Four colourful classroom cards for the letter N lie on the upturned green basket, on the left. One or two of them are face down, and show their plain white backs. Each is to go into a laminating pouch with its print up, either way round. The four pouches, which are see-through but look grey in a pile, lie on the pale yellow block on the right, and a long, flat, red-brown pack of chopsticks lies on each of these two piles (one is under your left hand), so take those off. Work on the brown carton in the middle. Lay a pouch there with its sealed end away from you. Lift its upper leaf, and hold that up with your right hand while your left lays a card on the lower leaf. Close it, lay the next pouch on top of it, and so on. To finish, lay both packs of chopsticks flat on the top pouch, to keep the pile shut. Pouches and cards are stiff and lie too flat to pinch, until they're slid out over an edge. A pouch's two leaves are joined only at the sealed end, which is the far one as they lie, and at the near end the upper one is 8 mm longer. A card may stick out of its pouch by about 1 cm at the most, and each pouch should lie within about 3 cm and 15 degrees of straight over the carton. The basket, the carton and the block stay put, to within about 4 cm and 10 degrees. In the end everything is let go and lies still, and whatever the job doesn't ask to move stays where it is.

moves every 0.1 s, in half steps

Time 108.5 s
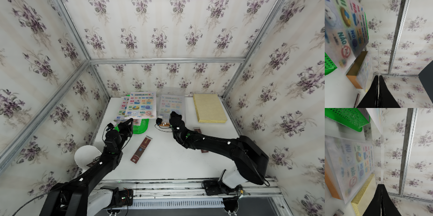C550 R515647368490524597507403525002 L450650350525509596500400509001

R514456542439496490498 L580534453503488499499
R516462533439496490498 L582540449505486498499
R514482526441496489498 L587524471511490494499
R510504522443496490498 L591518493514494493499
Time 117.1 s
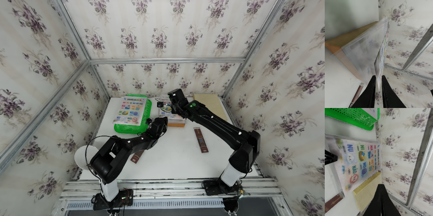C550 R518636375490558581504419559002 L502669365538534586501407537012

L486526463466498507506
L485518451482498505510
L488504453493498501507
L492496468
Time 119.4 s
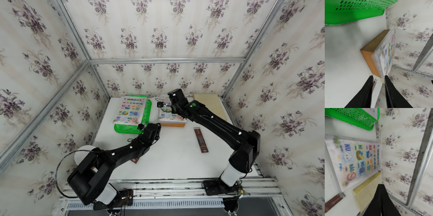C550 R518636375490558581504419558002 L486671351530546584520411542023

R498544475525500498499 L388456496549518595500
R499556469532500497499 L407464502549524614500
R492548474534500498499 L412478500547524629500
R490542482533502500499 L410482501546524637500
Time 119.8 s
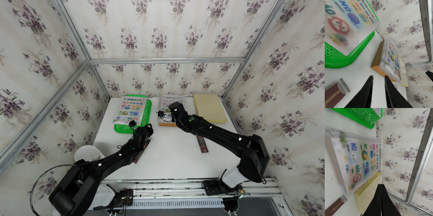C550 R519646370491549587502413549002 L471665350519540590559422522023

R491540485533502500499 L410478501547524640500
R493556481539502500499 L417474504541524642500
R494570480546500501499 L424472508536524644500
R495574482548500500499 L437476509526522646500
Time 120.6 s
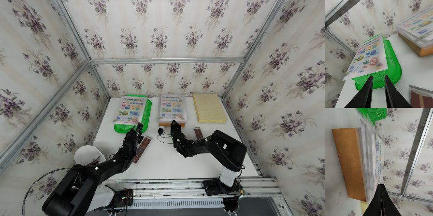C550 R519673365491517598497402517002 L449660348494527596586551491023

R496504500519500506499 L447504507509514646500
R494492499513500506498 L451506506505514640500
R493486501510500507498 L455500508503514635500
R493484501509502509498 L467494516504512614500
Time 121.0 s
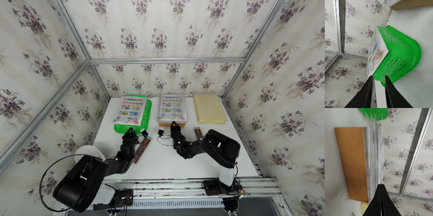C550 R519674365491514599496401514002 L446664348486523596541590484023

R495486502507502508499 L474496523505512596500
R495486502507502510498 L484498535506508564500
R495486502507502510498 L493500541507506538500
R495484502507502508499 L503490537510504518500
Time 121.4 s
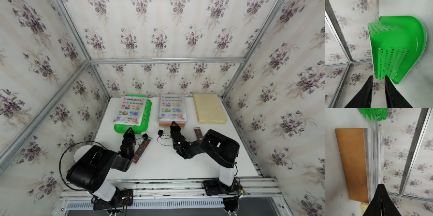C550 R518675365491514599496401513002 L444668351482520596502598480023

R497484503507502508499 L506478531513504506500
R498484504506502507498 L504478521513504501500
R500482504506502507498 L503484517509504500500
R500484504504502506499 L502488514507504499500
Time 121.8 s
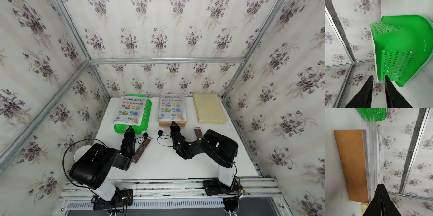C550 R518674365491512599497401512002 L445667352482517597500598483023

R500486504504502506498 L502492514506502501500
R499490502 L503492512506502501500
R499492502 L503494508
R499496502 L503494503
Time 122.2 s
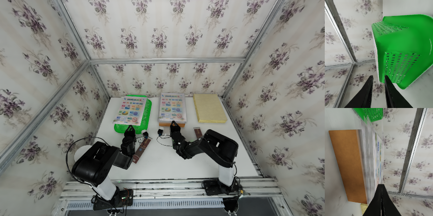C550 R518673365491510599499401510002 L445666354482515597499599485023

L501496503
hold
hold
L498504499
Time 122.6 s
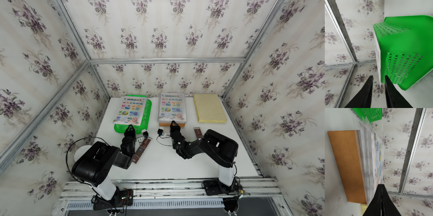C550 R518672365491510599500401510002 L445665354483513598499599486023

L498504499
L498504499
L499504497
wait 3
R500502500499500497514
R500500500499500497509
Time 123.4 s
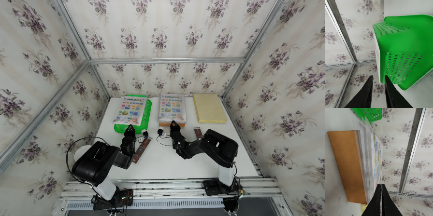C550 R517672365491510599500401510008 L445665354483514598499599486023

R501500498499500497507
hold
hold
hold
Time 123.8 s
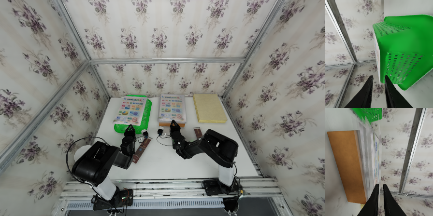C550 R517672365491510599500401510011 L445665354483514598499599486023

hold
R502500501492500499500
R502498501485500500500
R500494500472500505500
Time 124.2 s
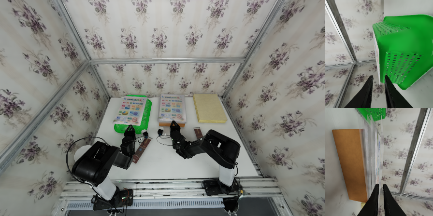C550 R518674365492514599498401514011 L445666354483514597499599486023

R497492501462498507500
R496500500453498507500
R501518498446498504500
R506534496445498500500
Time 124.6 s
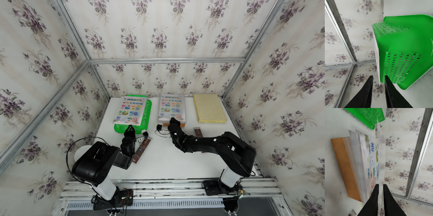C550 R516667366491527596504404528011 L445666354482514597499599486023

R509542491451498497500
R510538474464498497504
R505528460477498498500
R504512451487498501507
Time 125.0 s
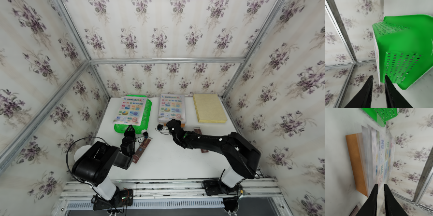C550 R517671363492545589502411545016 L445666354482514597499599486023

R503502449492498503505
R561498448502498501507
R618496452512502499500
R658488455521502496506
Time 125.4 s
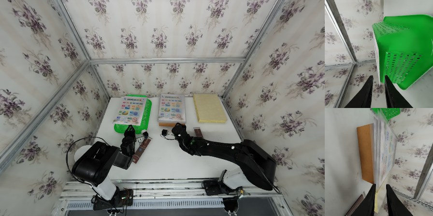C550 R529671354492545589501411545024 L445666354482514597499599486023

R659470469530500501500
R644474497531494503500
R634486519530488502500
R626504546524484500500
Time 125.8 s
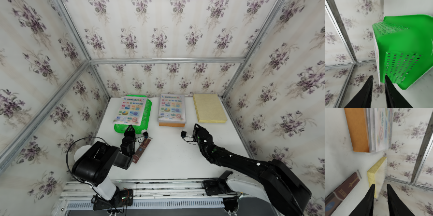C550 R559671353499535594504406535026 L445666354482514597499599486023

R615512556522476499500
R605512565524470500500
R598512566527466499500
R581514554527464499500
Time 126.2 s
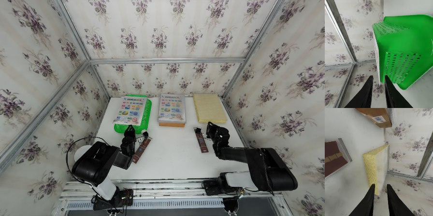C550 R586680363501534594506406534026 L445666354482514597499599486023

R566508547528464497500
R554500542529468498500
R552504536526472496500
R525500533521476496500
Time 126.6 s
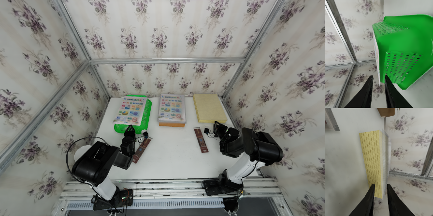C550 R600686369494528596506404528026 L445666354482514597499599486023

R500494535515478496500
R480486526513482495500
R479490512510486498500
R479502502504488500500
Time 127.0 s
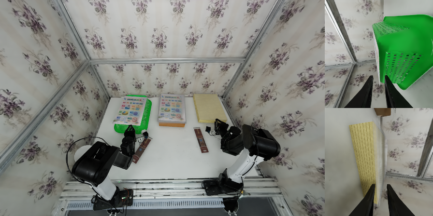C550 R601684373491522597503403522026 L445666354482514597499599486023

R481508498500490500500
R484506497500492500500
R486506498500492500500
R487506499500494500500
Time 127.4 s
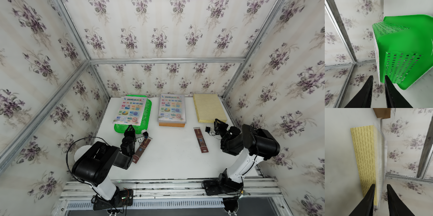C550 R600684373489522597502402522026 L445666354482514597499599486023

R490506498
R494504499
hold
hold
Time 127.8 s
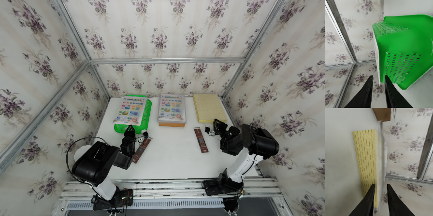C550 R599685373487521597502402522026 L445666354482514597499599486023

R501504498
R501504498
R501504498
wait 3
R500502504 L501500507
R500500509 L502502514
R501500513 L503502519
R503498519 L505502524500498500500
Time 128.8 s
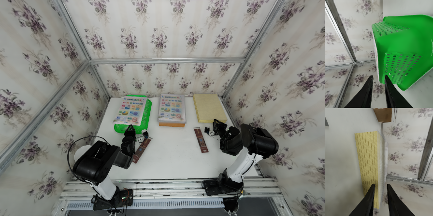C550 R598686374486522597502403522026 L445666355482514597499599485023

R505498522 L504498526
R507498523 L504500526
R507500519 L503500519
R507500514 L501502513
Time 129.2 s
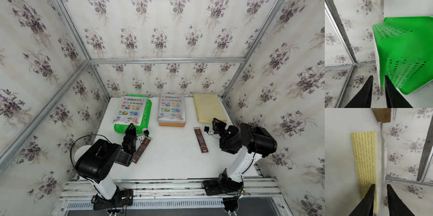C550 R598685376485521597501402521026 L446666357482514597499599486023

R507500510 L500502509
R507502508 L500500509
R507502508 L500500509
R507502508 L500498509
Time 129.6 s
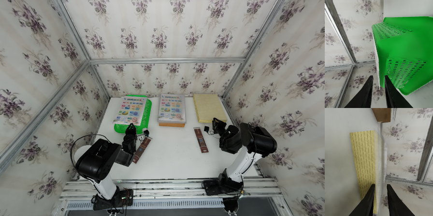C550 R598685376485521597501402521026 L446666357482514597499599485023

R506502505 L500498509
R505502502 L500500504
hold
hold
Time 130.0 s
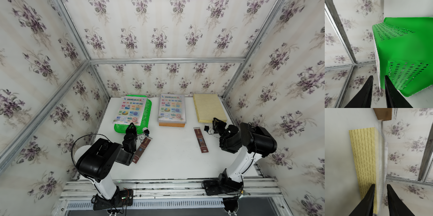C550 R599685377487522597501403522026 L446666358482514597499599486023

hold
hold
hold
R500498500502500501473 L498500499501498498477
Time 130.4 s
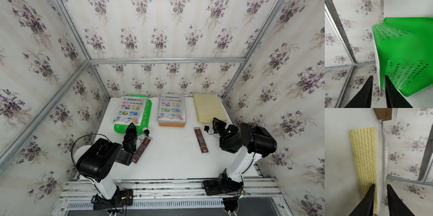C550 R599686377487522597502403523018 L446666358482514597499599485016

R500498500502500501473 L498500499501498498477
R502498501502500501490 L498500499501498498492
hold
hold
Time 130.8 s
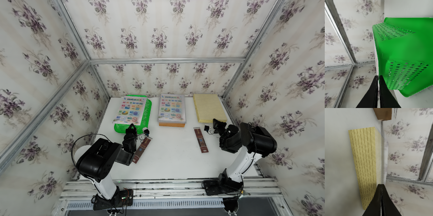C550 R599686377487522597502403523002 L446666358482514597500599486002

hold
R501498487
R500498476
R498498466
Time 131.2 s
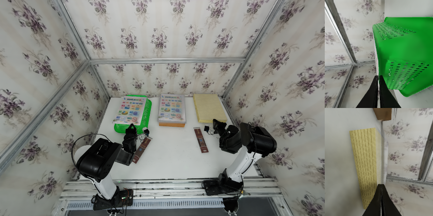C550 R599686376487522597502402522002 L446666358482514597501599486002

R497498459
R497496468
R496496479
R495496487
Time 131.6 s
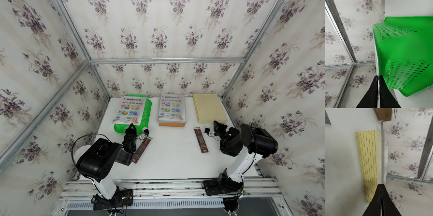C550 R599686372488521597502402522002 L446666358482514597501599486002

R496496489
R494496489
R496496489
R495496491
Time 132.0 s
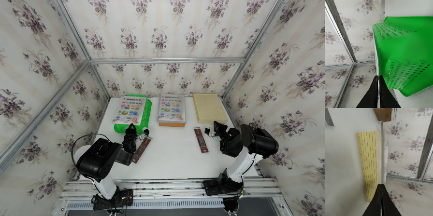C550 R599686371487521597502402522002 L445666358482514597501599486002

R495496496
R496498498
hold
hold
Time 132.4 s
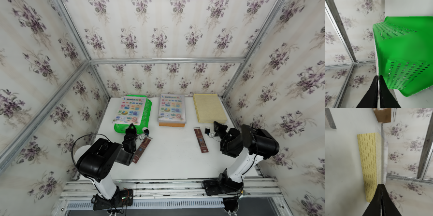C550 R598685371487522597502402522002 L445666358482514597501599486002

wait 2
L500502500497500501514
L500502500497500501512
L500500500499500502509
L502492501
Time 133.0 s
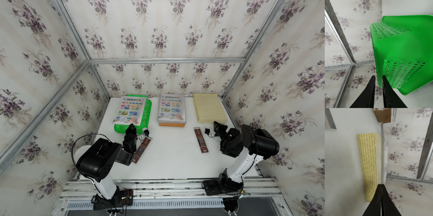C550 R598685371487521597502402522002 L445668358481516597500599483014

L501488503
L501488503
L503490499
L502490496
L502490496
L500490496
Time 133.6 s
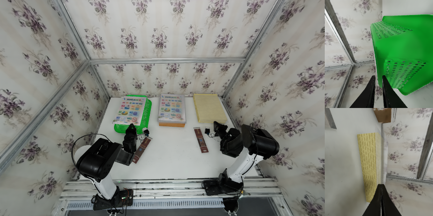C550 R598685371487521597502402522002 L445667358481516597499599484014

L500492496503500497486
L500492496503500499486
L500494496
L500498496
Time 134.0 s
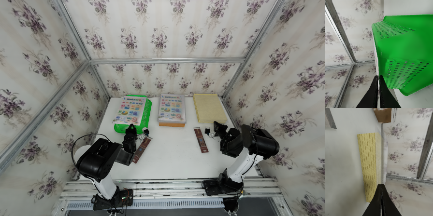C550 R598685371487521597502402522002 L445666358481514597500599485002

L500498496
L500498496
hold
hold
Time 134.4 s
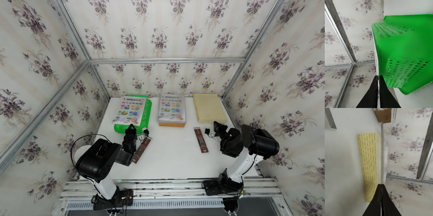C550 R598685371487521597502402522002 L445666358481514597500599485002

hold
hold
L500500500500500500514
L500500500500500500512
L500500500500500500509
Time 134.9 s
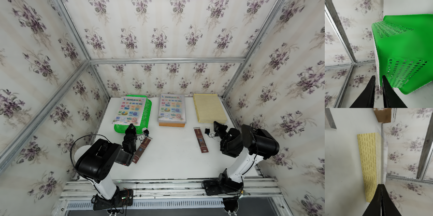C550 R598685371487521597502402522002 L445666357481515597500599485014

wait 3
L501498498
L500498496
L500498496
L501496498
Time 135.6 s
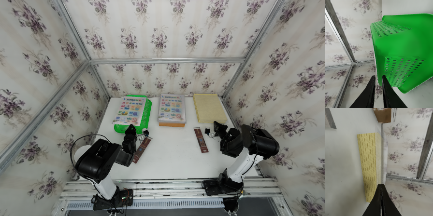C550 R598685371487521597502402522002 L445667357481516597499599484014

L502492501503500499486
L502492501503500497486
L502494501
hold
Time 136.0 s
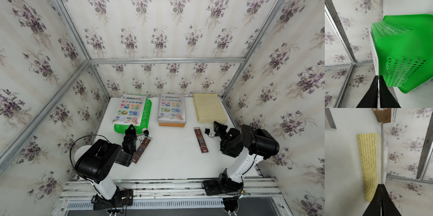C550 R598685371487521597502402522002 L445666357481515597499599485002

hold
hold
hold
hold
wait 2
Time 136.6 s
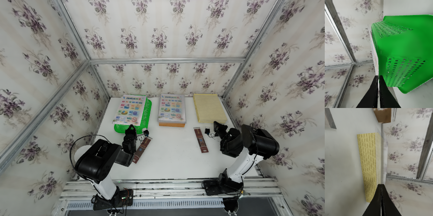C550 R598685371487521597502402522002 L445666357481515597500599485002

R500500500500500500530
R500500500500500500530
R500500500500500500521
hold
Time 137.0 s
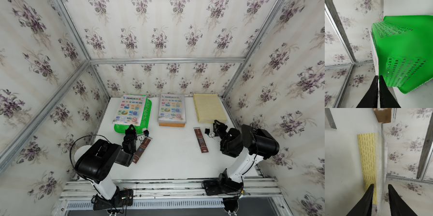C550 R598685371486521597502402522031 L445666357481515597500599485002

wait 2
R501500507503500499500 L499482502502502501498
R501502512504500500500 L499462502506502501498
R503502517509500500500 L499446502508502501498
R505502522512500499500 L500440504508502501498
R504496520512500499500 L500464504
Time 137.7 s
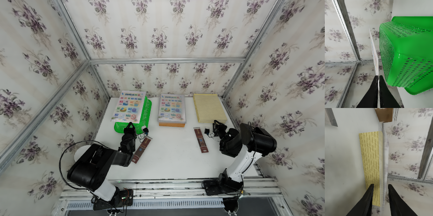C550 R599688372487521597503402522031 L445657356481508598503600493002

R504488515512500499500 L499488506496502505498
R502484510510500498500 L499504506493502506498
R502488510508500497500 L500506504493502506498
R501492507505500498500 L502500505496504505498
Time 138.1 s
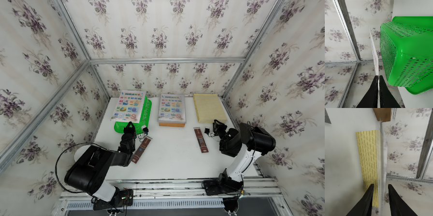C550 R599686373487519597502402519031 L445657356481509598502600491002

R501492507 L502498505
R501496507 L502496505
R500498504 L499496506
L498498504
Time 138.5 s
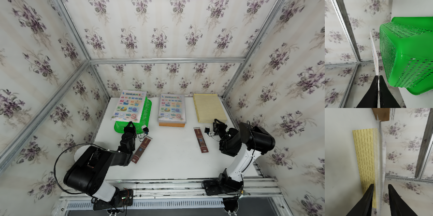C550 R599686374487517598502402517031 L445657357482510598500600490002

hold
hold
hold
hold
hold
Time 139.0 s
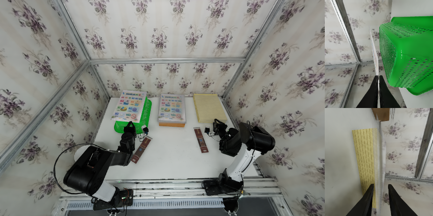C550 R599686374487517598502401517031 L445657357483510598500599490002

R498500499500500500468
R500500500500500500468
R500500500500500500487
R500502500500500500493
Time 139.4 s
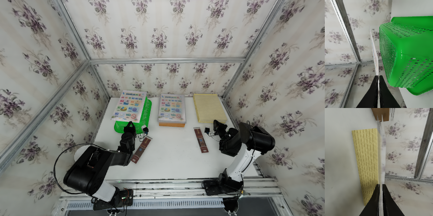C550 R599685374487517598502401517008 L445657357483510598500599490002

R500502500500500500493
R500502500500500500493
R500476496502500501493 L502490495503496499499
R501448494506498501493 L507480490503492499499
R492416488509498500493 L515462481505486498499
R484394482509498500493 L522452475505482498499
R465396475506498501493 L520458476503480497499
